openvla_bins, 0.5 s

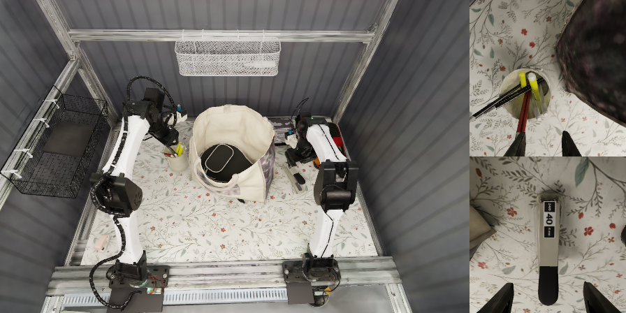R 261 30 1029, 0 55 83, 93 -30 20, 64. L -238 -63 948, 20 31 93, 77 53 -34, 30. Camera 970, 1 -57 -82

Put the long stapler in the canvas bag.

128 129 129 128 128 129 174 127 134 156 119 111 111 77
